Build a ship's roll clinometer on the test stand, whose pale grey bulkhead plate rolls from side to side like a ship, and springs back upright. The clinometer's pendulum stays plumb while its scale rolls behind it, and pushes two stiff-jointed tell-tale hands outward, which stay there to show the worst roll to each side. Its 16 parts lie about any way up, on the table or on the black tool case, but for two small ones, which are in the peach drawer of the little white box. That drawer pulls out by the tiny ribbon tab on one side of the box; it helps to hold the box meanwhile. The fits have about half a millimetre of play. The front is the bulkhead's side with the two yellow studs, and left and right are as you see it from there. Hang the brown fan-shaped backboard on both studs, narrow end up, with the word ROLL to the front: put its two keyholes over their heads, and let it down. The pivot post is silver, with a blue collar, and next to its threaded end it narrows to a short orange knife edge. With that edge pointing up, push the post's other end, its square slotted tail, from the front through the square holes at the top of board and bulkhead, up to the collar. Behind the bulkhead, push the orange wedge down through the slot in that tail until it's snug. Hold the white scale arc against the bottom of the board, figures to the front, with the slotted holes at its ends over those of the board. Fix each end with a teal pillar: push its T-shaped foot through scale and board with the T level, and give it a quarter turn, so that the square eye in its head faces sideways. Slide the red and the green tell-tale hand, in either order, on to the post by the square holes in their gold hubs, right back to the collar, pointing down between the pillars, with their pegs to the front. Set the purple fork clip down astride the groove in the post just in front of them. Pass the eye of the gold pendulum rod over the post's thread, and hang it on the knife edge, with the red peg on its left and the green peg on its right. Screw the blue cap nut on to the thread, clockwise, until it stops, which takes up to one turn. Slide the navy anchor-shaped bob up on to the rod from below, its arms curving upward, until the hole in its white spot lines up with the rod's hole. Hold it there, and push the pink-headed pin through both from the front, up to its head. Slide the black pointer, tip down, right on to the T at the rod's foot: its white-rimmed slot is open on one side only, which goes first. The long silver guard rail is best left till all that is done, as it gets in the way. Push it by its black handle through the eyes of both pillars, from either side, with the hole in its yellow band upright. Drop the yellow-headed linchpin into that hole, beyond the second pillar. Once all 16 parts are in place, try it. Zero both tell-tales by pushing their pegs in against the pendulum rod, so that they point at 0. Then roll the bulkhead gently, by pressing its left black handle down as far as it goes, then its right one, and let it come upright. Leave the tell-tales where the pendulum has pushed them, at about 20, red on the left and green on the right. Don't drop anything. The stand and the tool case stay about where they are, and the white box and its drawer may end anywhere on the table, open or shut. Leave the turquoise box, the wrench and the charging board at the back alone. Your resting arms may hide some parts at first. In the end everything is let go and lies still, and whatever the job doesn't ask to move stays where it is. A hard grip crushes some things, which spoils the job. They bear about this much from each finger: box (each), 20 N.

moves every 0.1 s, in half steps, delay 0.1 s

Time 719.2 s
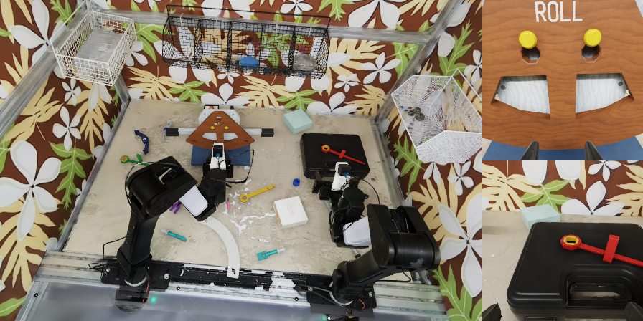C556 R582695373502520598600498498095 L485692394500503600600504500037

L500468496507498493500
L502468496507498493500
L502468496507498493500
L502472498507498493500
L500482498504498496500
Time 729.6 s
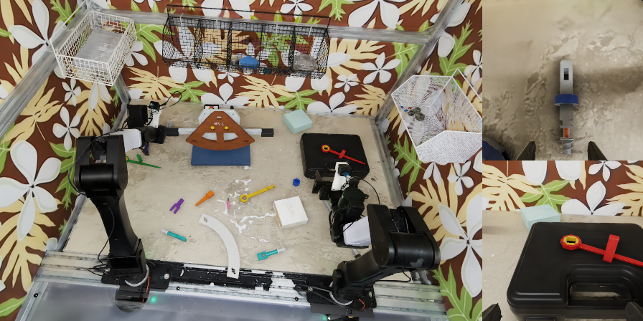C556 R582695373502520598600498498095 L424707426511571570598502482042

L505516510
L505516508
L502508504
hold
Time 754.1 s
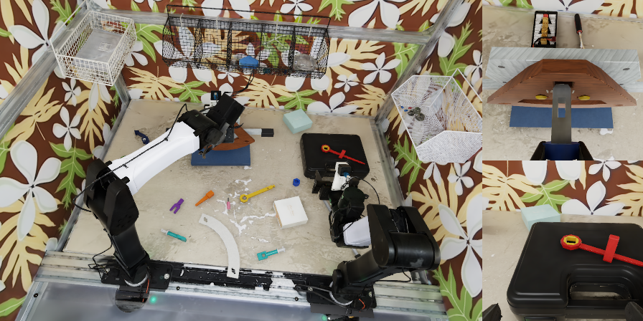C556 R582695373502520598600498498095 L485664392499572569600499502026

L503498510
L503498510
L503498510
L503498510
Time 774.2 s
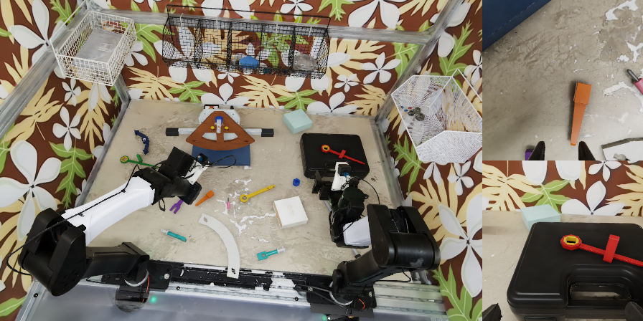C556 R582695373502520598600498498095 L466701357528587540578503438028

L507522481501522492500
L502526480500518494500
L502524480498518494500
L503520482500516494500
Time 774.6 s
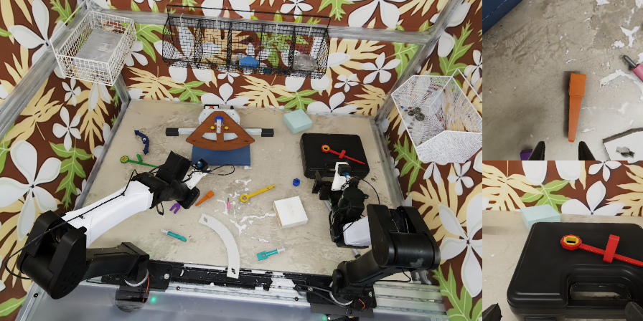C556 R582695373502520598600498498095 L466703355531587538574503432028

L503520482500514494500
L502520480500514494500
L503520482498514494500
L503516486497512492500
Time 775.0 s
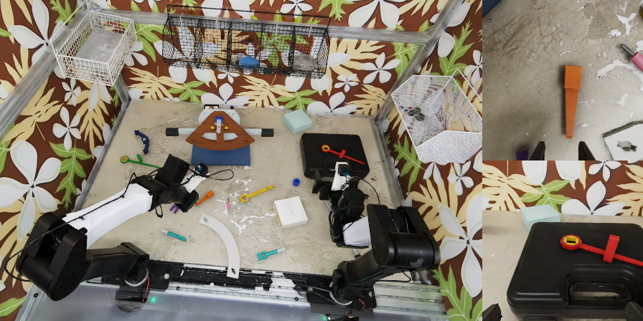C556 R582695373502520598600498498095 L465706353532587536571503430028

L505512490499510492500
L505510490499508492500
L507510489500506494500
L505508490500506494500
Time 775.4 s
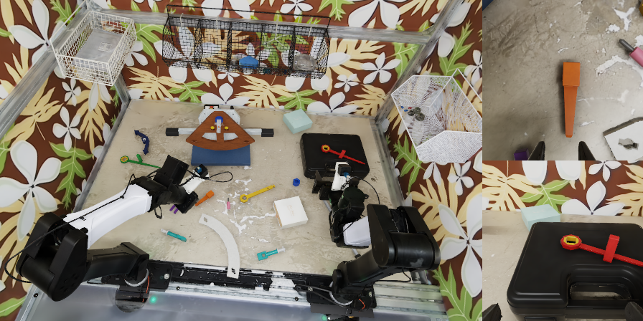C556 R582695373502520598600498498095 L465706353533587536570503428028

L505508492500506494500
L505506492498506494500
L504502496
hold
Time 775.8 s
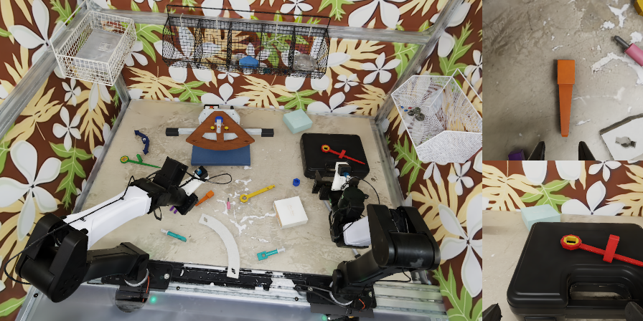C556 R582695373502520598600498498095 L465707352536587534568501427028

hold
hold
hold
hold
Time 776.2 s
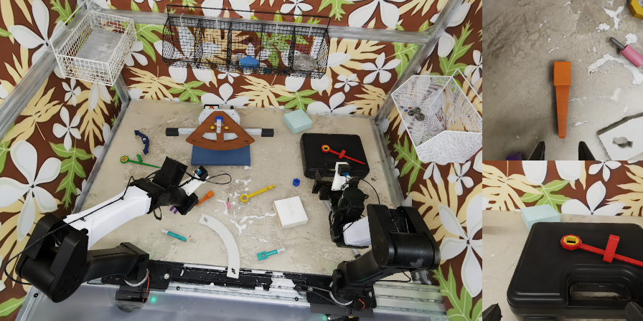C556 R582695373502520598600498498095 L466707352537586534568500426028

hold
L504506502
L508512503
L515526509
L517538515
L515534513
L515528515
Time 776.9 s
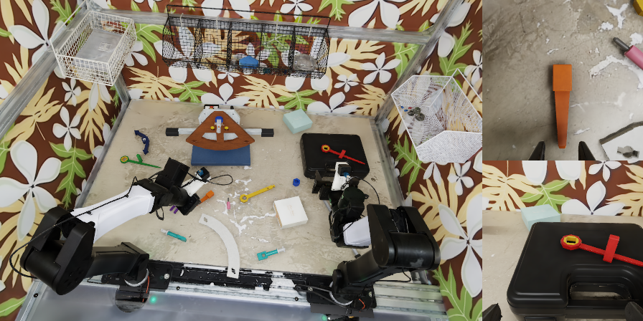C556 R582695373502520598600498498095 L467712353537587532567499426028

L515520517
L515522515
L509518511
L507518509
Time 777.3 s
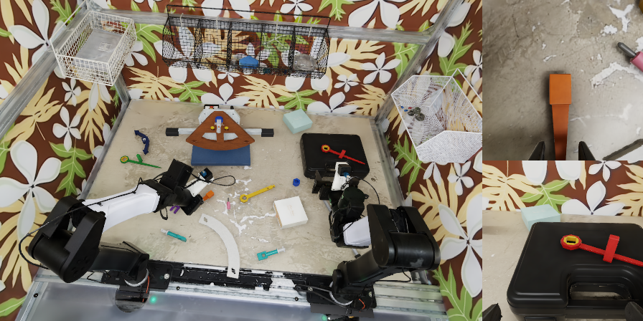C556 R582695373502520598600498498095 L469714354538586533567499425028

L507518509
L507522509
L507522507
L504518506
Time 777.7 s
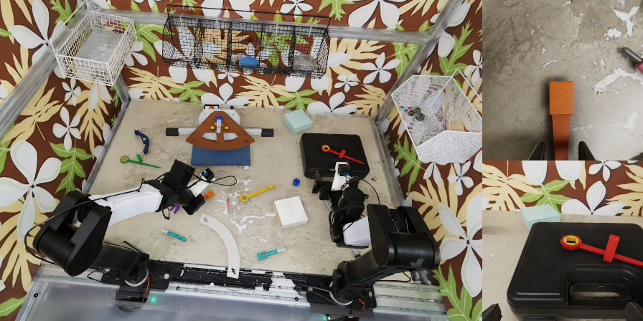C556 R582695373502520598600498498095 L470716356538586534567499426028

L504516506
L502512504
L502512502
L500510500
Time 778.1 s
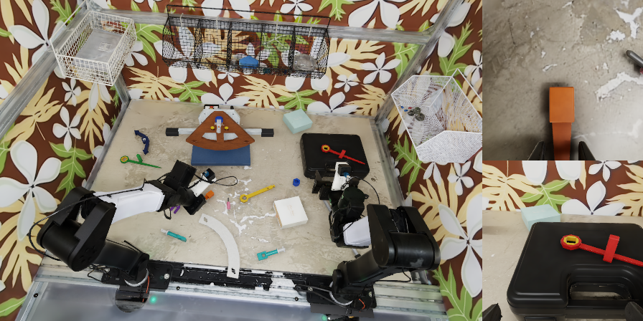C556 R582695373502520598600498498095 L471717356539586534567500426028

L500510500
L498510498
L498510498
L498508500
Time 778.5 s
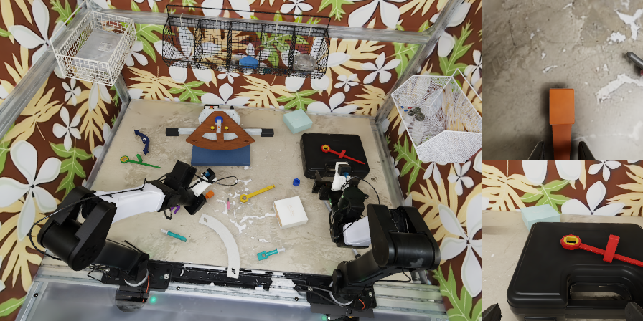C556 R582695373502520598600498498095 L471717356538586534567500426028

L498506500
hold
hold
hold
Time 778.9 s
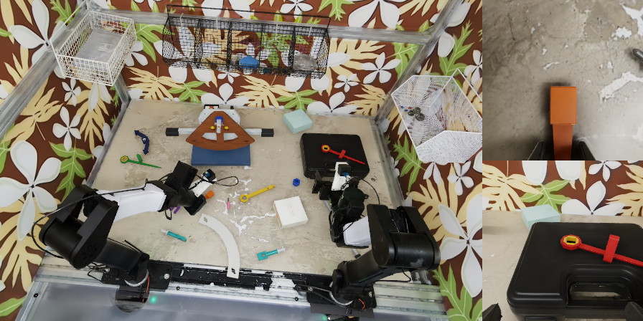C556 R582695373502520598600498498095 L471718356537587534568500427028

L502500500500500500472
L502500500500500500472
L500500500500500500490
L500500500500500500490
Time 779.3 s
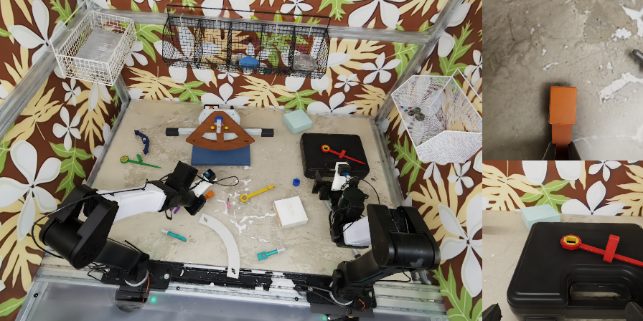C556 R582695373502520598600498498095 L471718356537587534568500427011

L500500500500500500490
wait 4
R486498499500498506500 L496490500
R474496498499494510500 L492478499
R448490496498490522484 L498458500504500496490
R425486494497486532484 L506436504507502491490
R439488495496490530491 L511438507509504491490
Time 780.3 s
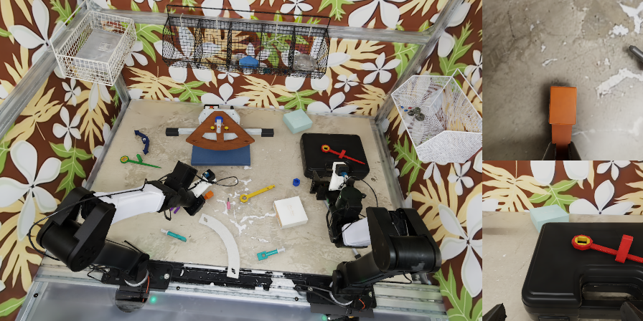C556 R574693373495520598600505505080 L470716355537586535568500427011

R445494494493494533487 L532432522513506485490
R448494496491494533487 L548432526516510479490
R442488497493494535493 L559426533518512472490
R432482500493492537486 L569418541523512468490
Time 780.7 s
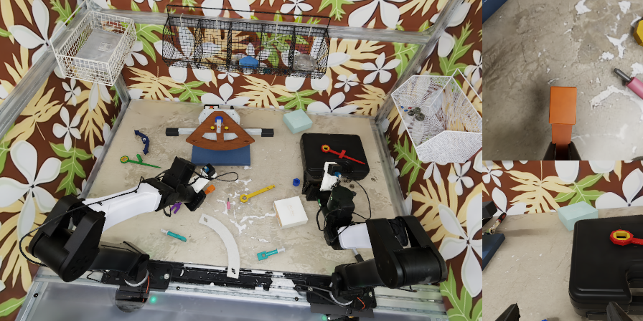C556 R564692371484521596597519511067 L474709358542582539567501426011

R432484500493492539487 L578408548529512464490
R436484499493492537493 L576410550529512464490
R436482499493492539487 L578410550529512462490
R432480500493492541487 L578408552529514462490
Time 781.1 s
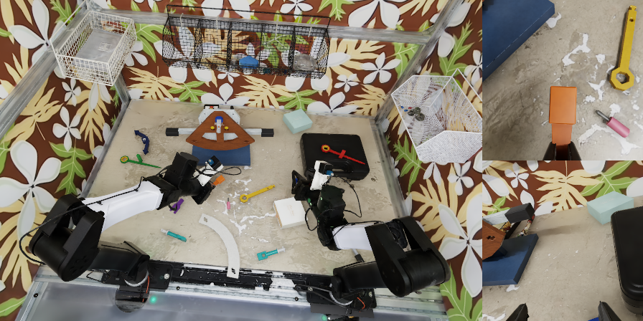C556 R552691370474521594592536518049 L482701364555571545564500423011

R436480501495494539493 L574410548529514464490
R430482502493492539489 L568412543527512468490
R426480502493492541489 L561418537526510470490
R442476505497494534494 L548430528520510474490
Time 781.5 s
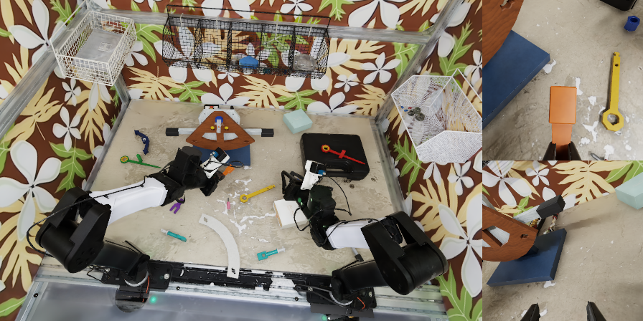C556 R539690369463520591582552522033 L491693369564559549560500420011

R440470503499494538500 L534444521514508481490
R434470503499494540500 L523454514511506487490
R438472503499494538500 L519460513509504489490
R428466502499490540500 L517462511509504489490
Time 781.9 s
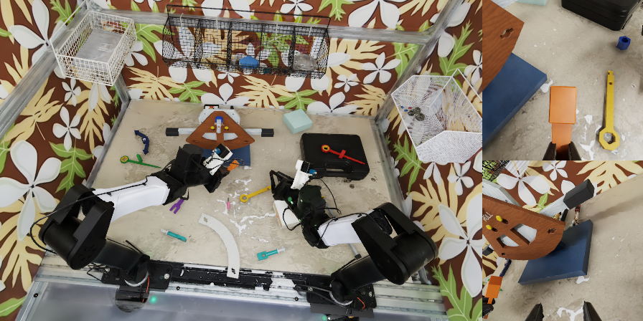C556 R528689368454516587572565525032 L493691370568555549559500419011

R434464503499492540500 L515464511509504491490
R436464503499492538500 L513470509507504493490
R442470501499492536500 L508480505506502496490
R452472502501496532500 L504490502
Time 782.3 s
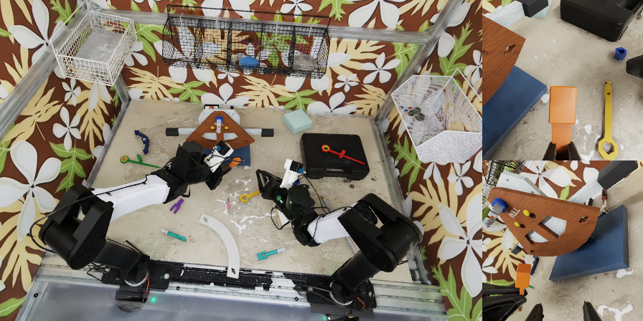C556 R518686367447510584558577528032 L495687372570550550558500419011

R460476503500498528500
R466476503500498524500
R474476504502498520500
R478480506501500516500
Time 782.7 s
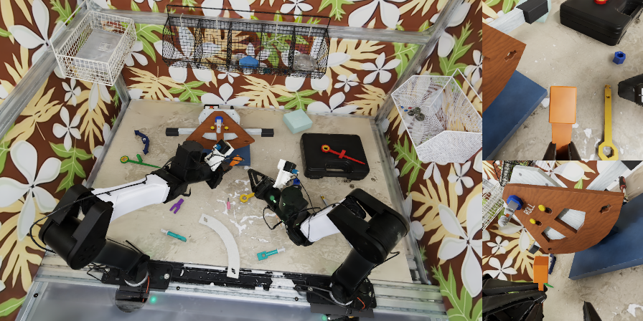C556 R512684367444505582549582528032 L495686372571550551558500419011

R484486505501500512500
R484488503501500512500
R484490503501500512500
R480490504501498512500
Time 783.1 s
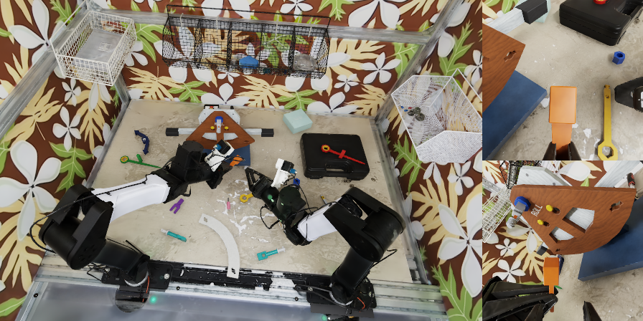C556 R510683367443503582545585529032 L495686372571550550558500418011

R482490503501498510500
R488488503501500508500
R490490503500500506500
R492492503
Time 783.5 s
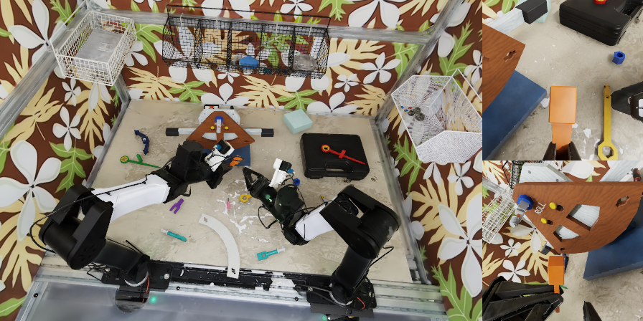C556 R508683366442502581542586529032 L495686372571550550558500418011

R494492504
R496494504
R496494504
R496496504
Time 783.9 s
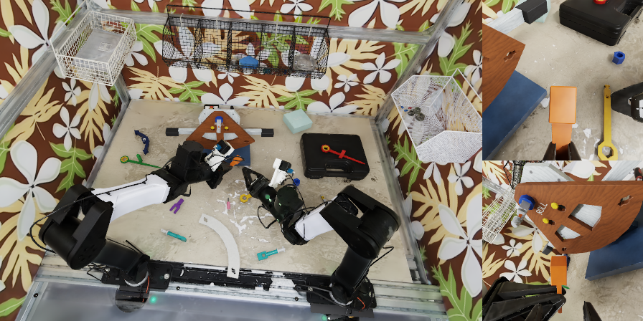C556 R508682367442501581541586529032 L495686372571550550558500418011

hold
hold
hold
hold
